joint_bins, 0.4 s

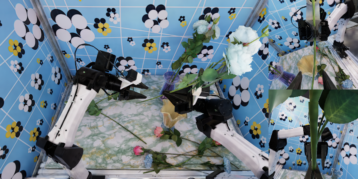R joints 27 72 53 60 -54 19, 228 -46 463, 5 92 39, 95 -16 26, 2. L joints -22 96 119 -70 68 62, 259 30 430, -12 -95 -28, -94 20 -27, 36. Camera -114 67 888, 64 0 -77, 1 -100 0

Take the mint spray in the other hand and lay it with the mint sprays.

128 129 128 129 126 128 0 128 129 130 126 128 130 99
